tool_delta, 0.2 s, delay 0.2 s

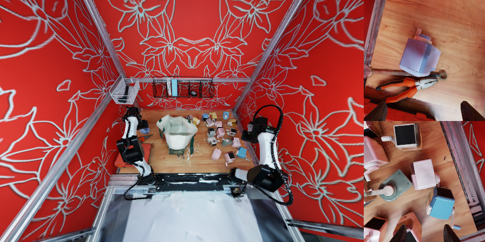R 482 676 388, 12 94 32, 94 0 -35, 41. L -345 723 525, -9 94 33, 96 -1 29, 82. Camera 879, 0 77 64, 100 -1 0

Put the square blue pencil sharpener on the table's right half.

R515503490499507504501 L502497503501500499501
